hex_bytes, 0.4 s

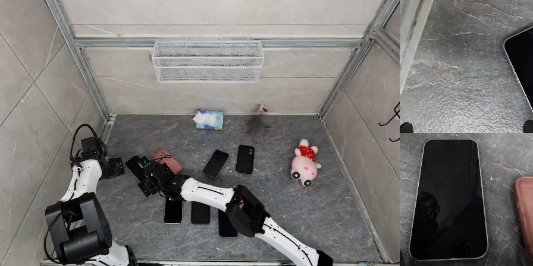R -212 874 473, -53 64 56, 71 -4 71, 91. L -368 800 451, -15 91 38, 93 0 36, 90. Camera 899, 0 77 63, 100 0 0

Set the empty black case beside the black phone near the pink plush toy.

6BC8E85838336EB7D600A800800800800800800000
